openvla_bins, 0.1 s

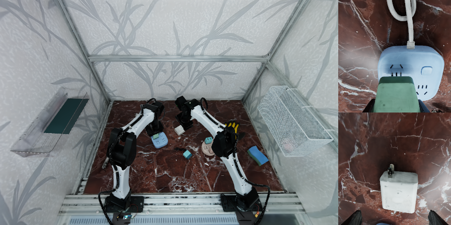R 90 86 940, -11 50 86, 55 75 -36, 72. L -88 141 880, 0 63 78, 90 -35 28, 40. Camera 864, 1 -63 -78

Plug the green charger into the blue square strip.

128 128 128 128 128 128 198 128 128 128 128 128 128 74
